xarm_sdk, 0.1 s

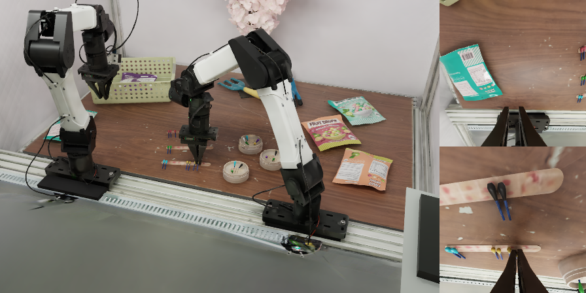R 147 23 19, -13 -1 -99, 20 -98 -1, 5. L 211 343 141, 4 0 -100, 0 -100 0, 15. Camera -916 -390 828, 79 26 -56, 31 -95 0
right.set_servo_cartesian([147.5, 22.5, 19.4, -179.1, 7.7, 11.5])
right.set_gripper_position(45)
left.set_servo_cartesian([211.5, 343.3, 141.1, -179.9, -2.5, -0.2])
left.set_gripper_position(137)

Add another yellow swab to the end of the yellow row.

right.set_servo_cartesian([147.1, 20.5, 19.7, -179.5, 7.9, 11.6])
right.set_gripper_position(27)
left.set_servo_cartesian([211.7, 343.1, 141.2, -179.9, -2.5, -0.3])
left.set_gripper_position(146)
